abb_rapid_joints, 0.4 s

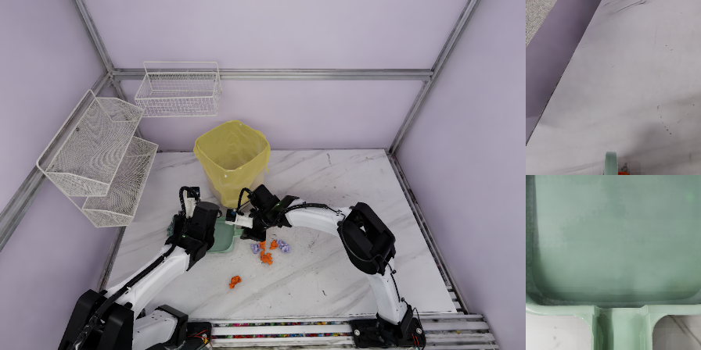R joints 47 123 88 -25 -22 -33, 304 116 45, 5 58 -81, 100 -8 1, 24. L joints -23 67 35 -11 -50 -7, 320 306 155, 74 50 -45, 32 -85 -42, 8. Camera -128 71 893, 63 -2 -77, -2 -100 1
T_ROB_R: MoveAbsJ [46.5,123.1,87.9,-25.4,-21.6,-33.2], vmax, fine, tool0;
T_ROB_R: g_MoveTo 24.2;
T_ROB_L: MoveAbsJ [-23.0,67.5,34.8,-10.9,-49.6,-6.8], vmax, fine, tool0;
T_ROB_L: g_MoveTo 7.7;

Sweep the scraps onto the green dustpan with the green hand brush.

T_ROB_R: MoveAbsJ [46.3,123.1,87.9,-25.3,-21.6,-32.6], vmax, fine, tool0;
T_ROB_R: g_MoveTo 0.0;
T_ROB_L: MoveAbsJ [-15.8,54.8,30.0,-6.0,-16.0,3.5], vmax, fine, tool0;
T_ROB_L: g_MoveTo 0.0;
